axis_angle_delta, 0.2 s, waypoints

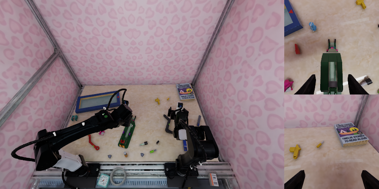R 387 -337 106, 94 -17 -29, -16 -99 5, 95. L 267 40 186, 55 -17 -82, -28 -96 1, 55. Camera -114 -80 884, 64 1 -77, 0 -100 -2

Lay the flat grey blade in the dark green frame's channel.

right position: -1.0 -1.9 -0.6; rotation: 0.34 0.90 -0.27 7.1; gripper: 7.9
left position: -0.9 0.4 1.3; rotation: 0.07 0.98 0.19 0.5; gripper: 5.5
